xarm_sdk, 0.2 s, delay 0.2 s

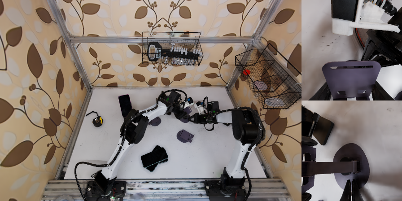R 416 -196 15, 40 65 -65, 26 -76 -60, 0. L 433 -153 68, 21 -70 -69, -96 -28 -1, 57. Camera -162 77 885, 65 -1 -76, -1 -100 0
right.set_servo_cartesian([415.5, -196.2, 15.4, -137.1, -28.2, -5.0])
right.set_gripper_position(0)
left.set_servo_cartesian([433.0, -152.7, 67.7, -179.3, -46.7, -74.0])
left.set_gripper_position(523)

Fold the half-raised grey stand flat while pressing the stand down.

right.set_servo_cartesian([398.8, -201.9, -8.9, -139.9, -22.9, -4.8])
left.set_servo_cartesian([421.4, -138.3, 42.9, -180.4, -37.3, -65.4])
left.set_gripper_position(145)
